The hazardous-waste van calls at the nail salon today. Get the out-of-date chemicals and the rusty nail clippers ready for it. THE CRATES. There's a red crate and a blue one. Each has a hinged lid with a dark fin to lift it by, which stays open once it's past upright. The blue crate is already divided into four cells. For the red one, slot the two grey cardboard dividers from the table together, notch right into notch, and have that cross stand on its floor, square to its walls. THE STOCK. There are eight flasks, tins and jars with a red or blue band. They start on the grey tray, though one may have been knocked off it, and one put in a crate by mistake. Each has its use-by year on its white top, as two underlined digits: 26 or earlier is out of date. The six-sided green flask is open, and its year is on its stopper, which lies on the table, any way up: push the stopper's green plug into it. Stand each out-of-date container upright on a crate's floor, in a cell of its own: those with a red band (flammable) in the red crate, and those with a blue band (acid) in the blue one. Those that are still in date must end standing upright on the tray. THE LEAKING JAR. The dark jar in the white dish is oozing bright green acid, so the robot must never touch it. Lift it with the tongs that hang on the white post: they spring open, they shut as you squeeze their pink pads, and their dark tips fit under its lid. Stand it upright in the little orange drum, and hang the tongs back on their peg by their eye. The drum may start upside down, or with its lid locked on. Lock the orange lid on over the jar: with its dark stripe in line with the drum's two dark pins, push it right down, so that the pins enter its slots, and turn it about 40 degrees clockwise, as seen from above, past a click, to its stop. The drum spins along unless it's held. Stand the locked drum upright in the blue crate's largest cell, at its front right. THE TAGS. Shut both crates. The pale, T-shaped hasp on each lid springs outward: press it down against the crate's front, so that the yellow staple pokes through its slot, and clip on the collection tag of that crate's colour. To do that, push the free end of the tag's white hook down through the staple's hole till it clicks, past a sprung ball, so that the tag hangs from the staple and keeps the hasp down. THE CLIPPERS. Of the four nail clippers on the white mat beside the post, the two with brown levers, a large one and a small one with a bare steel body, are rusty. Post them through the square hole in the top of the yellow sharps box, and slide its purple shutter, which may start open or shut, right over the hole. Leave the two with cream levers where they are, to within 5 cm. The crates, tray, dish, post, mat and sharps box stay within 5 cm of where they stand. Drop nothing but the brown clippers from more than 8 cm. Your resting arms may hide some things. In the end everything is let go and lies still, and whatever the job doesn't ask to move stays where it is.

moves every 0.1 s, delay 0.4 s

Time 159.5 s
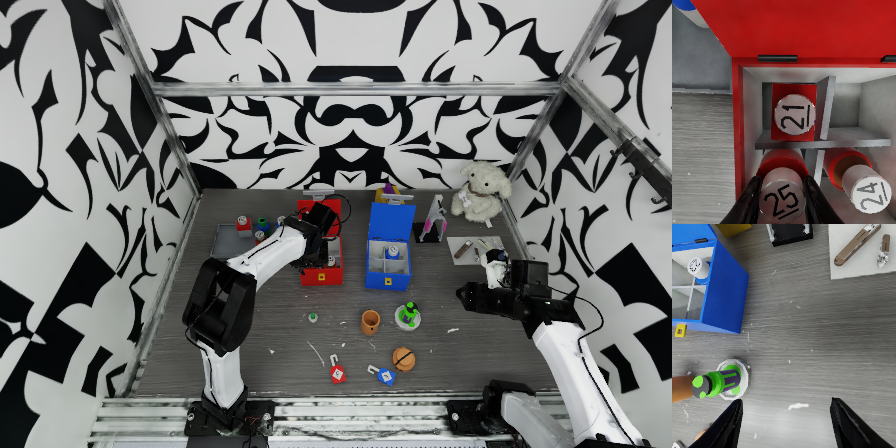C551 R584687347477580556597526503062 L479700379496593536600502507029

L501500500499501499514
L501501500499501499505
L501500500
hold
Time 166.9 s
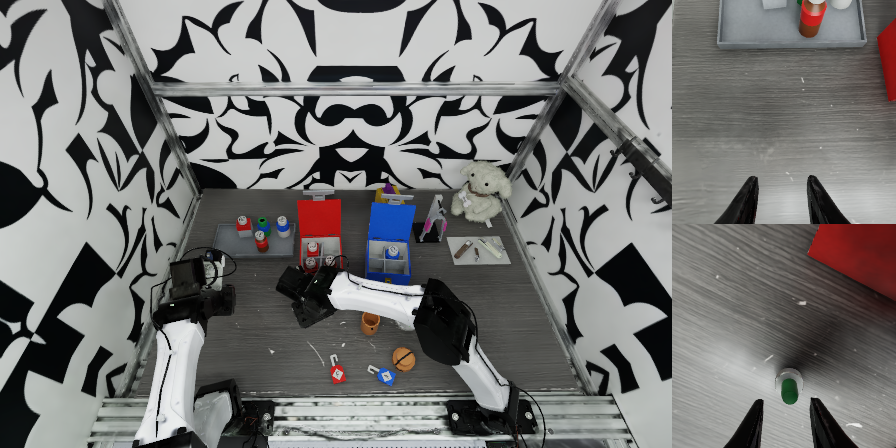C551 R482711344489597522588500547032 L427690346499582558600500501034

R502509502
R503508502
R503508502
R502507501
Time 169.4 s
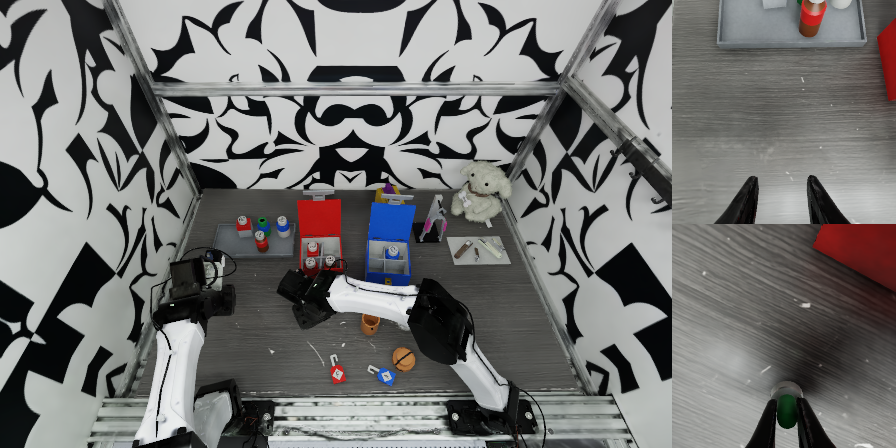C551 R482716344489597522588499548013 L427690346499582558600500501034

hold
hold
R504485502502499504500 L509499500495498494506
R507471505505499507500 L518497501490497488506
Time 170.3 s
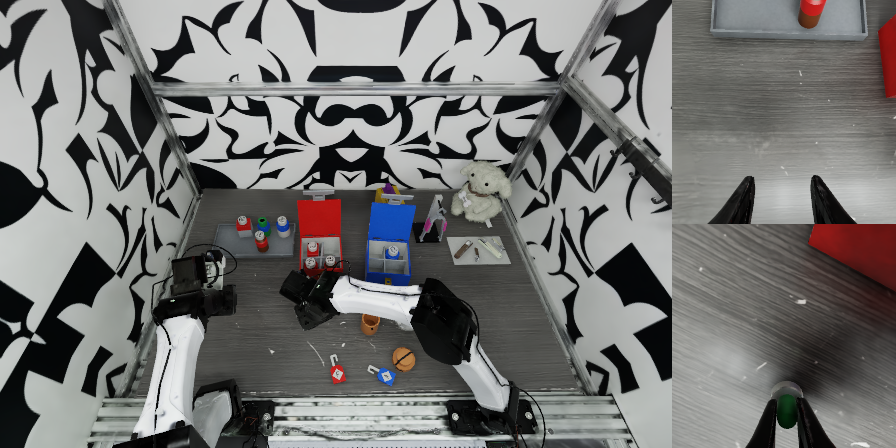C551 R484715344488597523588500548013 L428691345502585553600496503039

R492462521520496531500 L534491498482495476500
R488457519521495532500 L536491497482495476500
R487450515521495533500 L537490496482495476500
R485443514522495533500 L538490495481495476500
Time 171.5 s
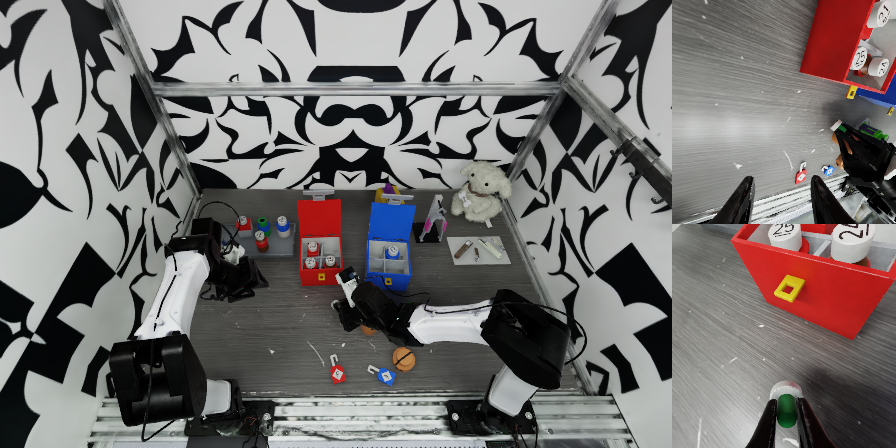C551 R500706350443563552578524557013 L452684347548586516581450530039

R479424488525499534500 L538483497479495474500
R479428486524499532500 L535483498480495475500
R486442490518500526500 L528484498484497480500
R493454495513501519500 L526484498485497481500
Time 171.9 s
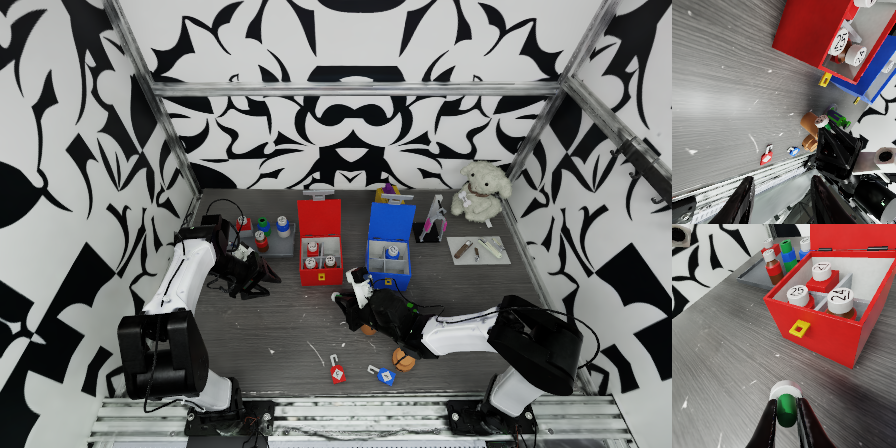C551 R500696350431540560572530563013 L461682347565576505567440544039

R497462497509501514500 L525484498485497482500
R498470497507500511500 L525485499485497483500
R498478496505499508500 L520488499488498487500
R497481496504499506500 L517489499489498488500
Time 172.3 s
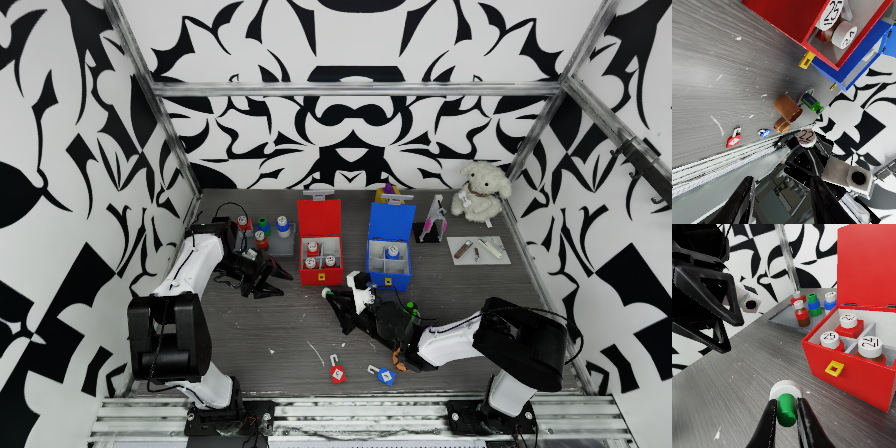C551 R494684347424514563564533569013 L469680347578562498553436556039

R497484496503499506500 L515490499490498488500
R498486496503499505500 L516491500490498488500
R498488497502499504500 L516492499490498488500
R499492499 L517493499489498488500
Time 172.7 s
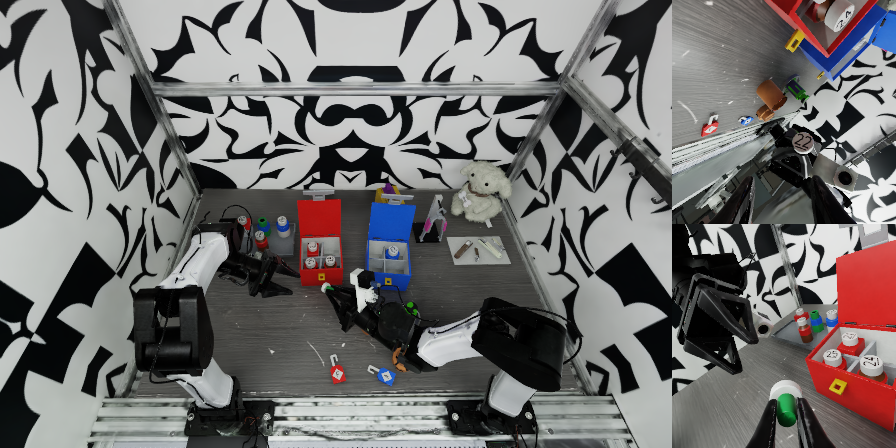C551 R494680347424506565563534570013 L474678347585553494544436563039

R500496500 L515495498489499489500
R500497500 L512496498490499491500
R500497500 L509497498492500493500
R500497500 L507497497494500495500
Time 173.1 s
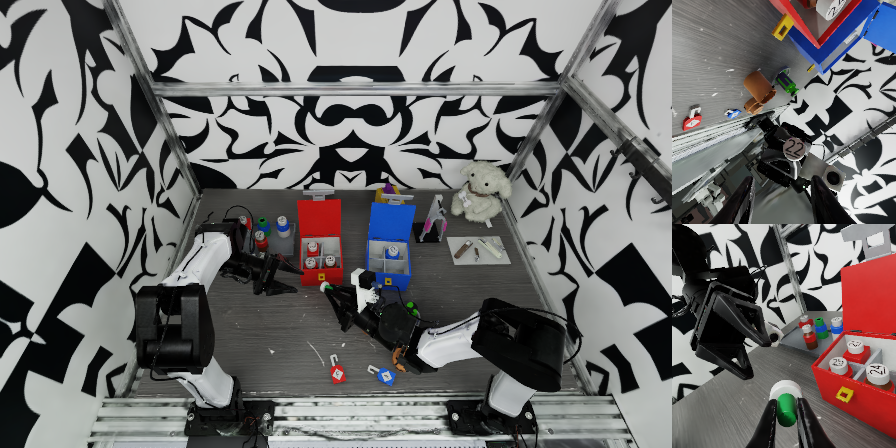C551 R493677346423502564561535571013 L477676348589546494538436567039

R500497500 L506498497494500496500
R500497500 L506498497494500496500
R500498500 L506498497495500496500
R500498500 L505499497495501496500
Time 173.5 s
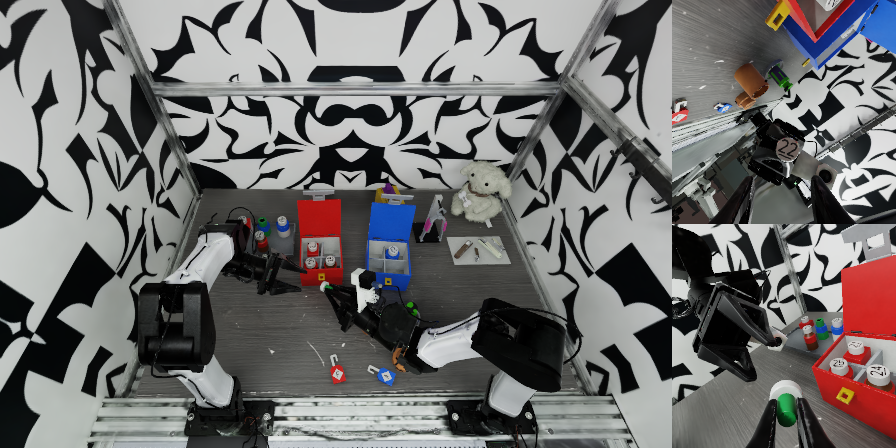C551 R493677346423501564561535571013 L479675348591541493534437569039

L503500497496500498500
L502500498497500499500
L501498498
L500498499
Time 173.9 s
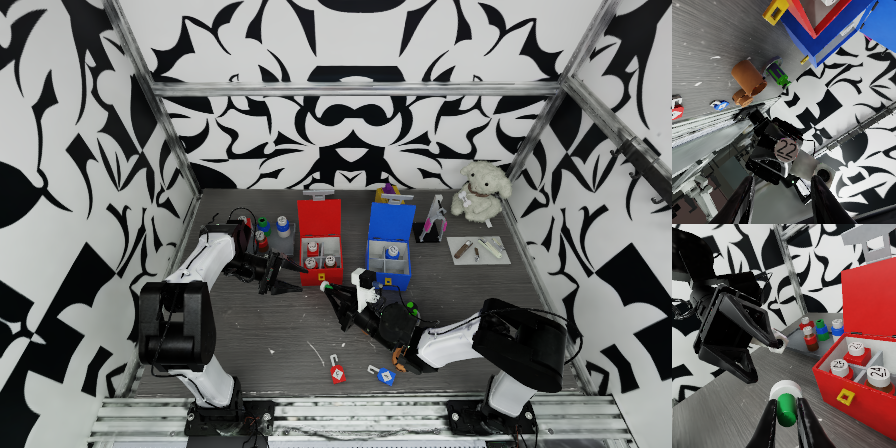C551 R493676346423501564560535572013 L480674348592539493532437571039

hold
hold
hold
hold
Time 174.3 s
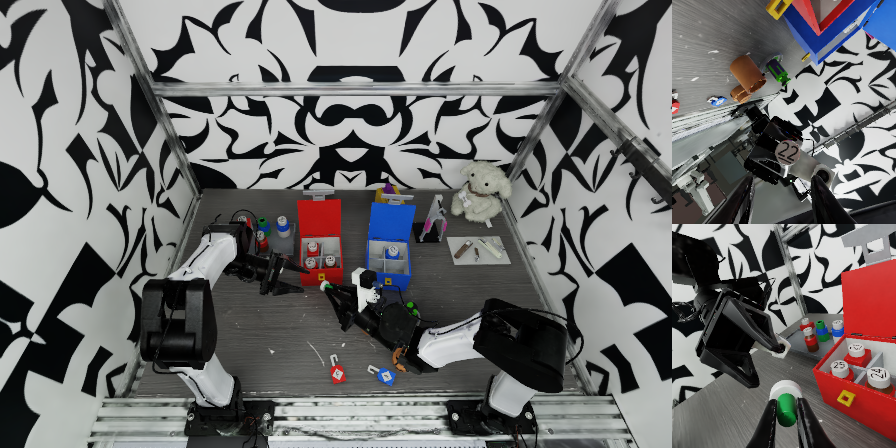C551 R493676346423500564560535572013 L481675348592537491531439573039

hold
hold
hold
hold
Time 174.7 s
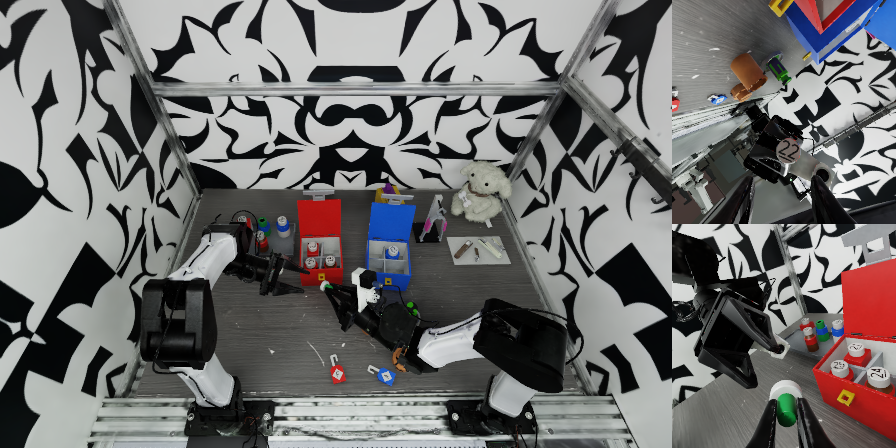C551 R493676346423501564560535572013 L481675347592537491531440573039

L509501500503502502500
L516502500505503504500
L520502500506504505500
L518503501507503505500
L510505503505501505500
L507508503504499504500
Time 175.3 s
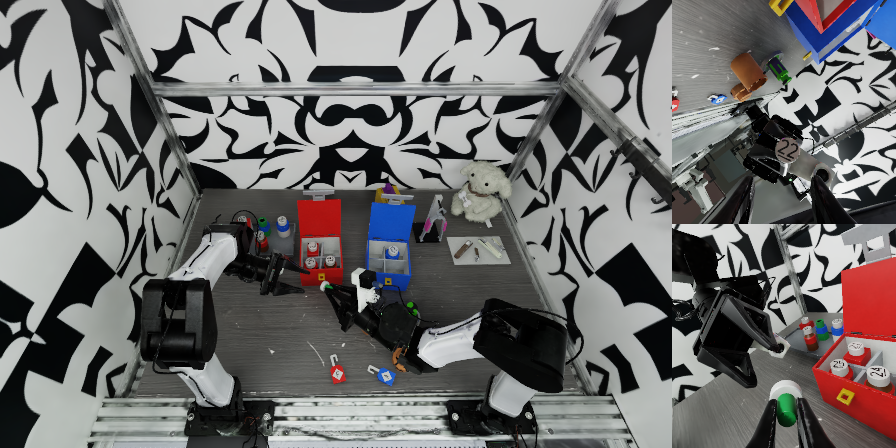C551 R493676346423501564561535571013 L482675347592537490532440573039

L506509502503499504500
L507509501503499503500
L508508501503500503500
L508508501503499502500
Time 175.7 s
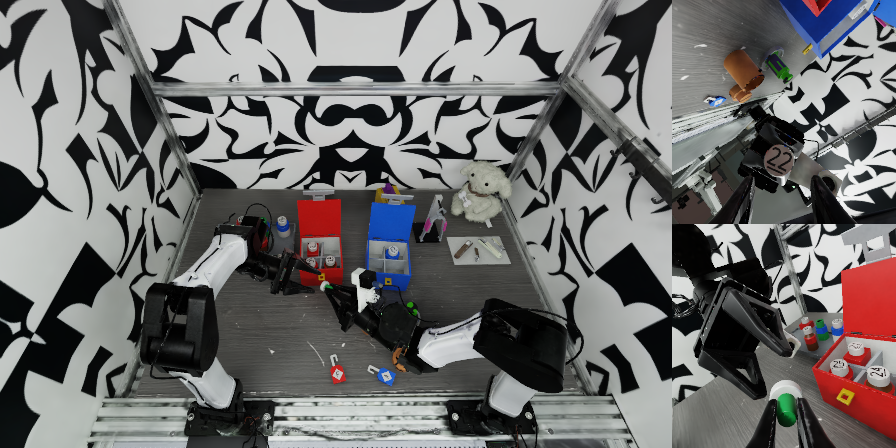C551 R493676346423501564561535571013 L488674347591540488536438569039

L507507501503499502500
L504505502504499502500
L502503503504499502500
L500503503504499502500
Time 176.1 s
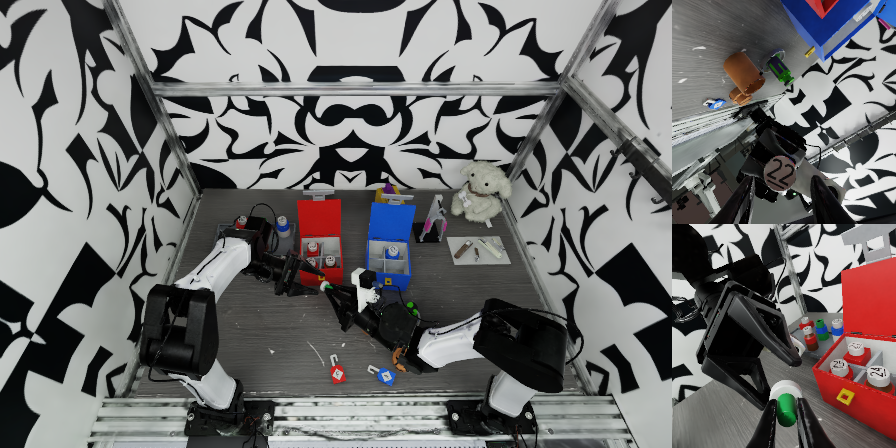C551 R493676346423501564561535571013 L490676347591540488537438569039

L500504502504500502500
L500504501504500502500
L500504501503500502500
L500503500503500502500
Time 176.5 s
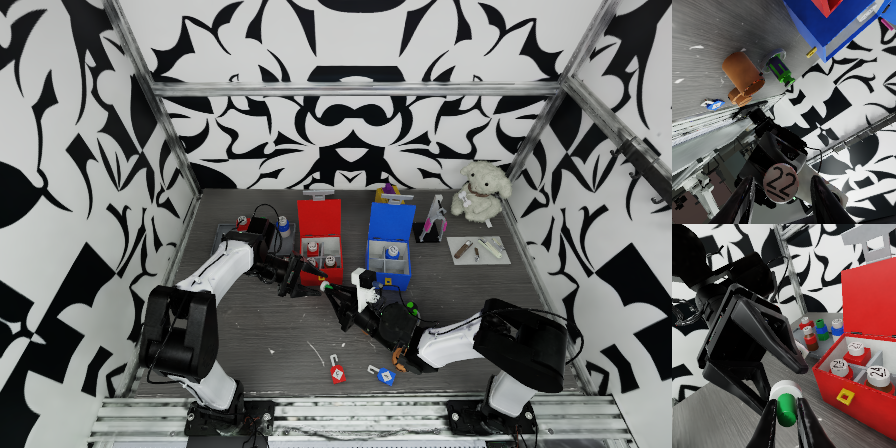C551 R493676346423501564561535571013 L492676346591540488537439570039

hold
hold
hold
hold
